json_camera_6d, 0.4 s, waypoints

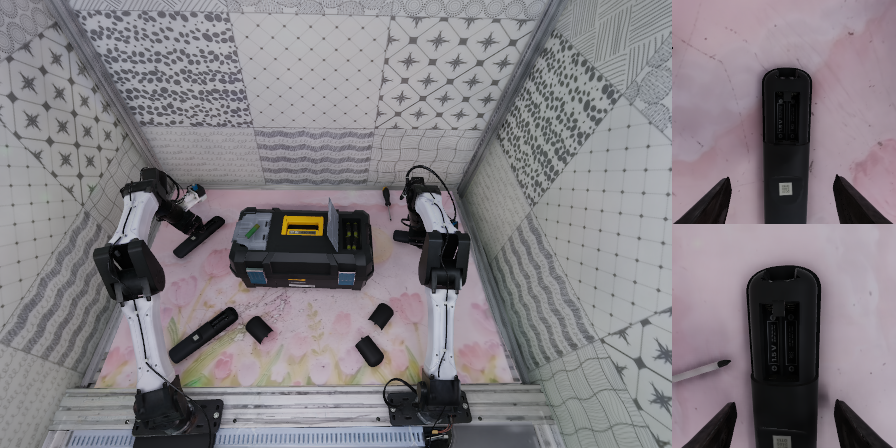R 298 45 1062, 31 52 79, -20 85 -48, 69. L -473 0 1018, 18 33 93, 82 47 -32, 70. Camera 896, 2 -60 -80
{"right": {"position": [0.298, 0.045, 1.062], "rotation": [0.930, 0.014, -0.367, -0.204, 0.851, -0.484], "gripper": 0.069}, "left": {"position": [-0.473, 0.000, 1.018], "rotation": [0.540, -0.821, 0.185, 0.823, 0.467, -0.324], "gripper": 0.070}}

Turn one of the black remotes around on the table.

{"right": {"position": [0.295, 0.048, 1.068], "rotation": [0.935, 0.015, -0.355, -0.196, 0.855, -0.480], "gripper": 0.070}, "left": {"position": [-0.476, 0.016, 1.025], "rotation": [0.555, -0.799, 0.234, 0.816, 0.468, -0.338], "gripper": 0.070}}
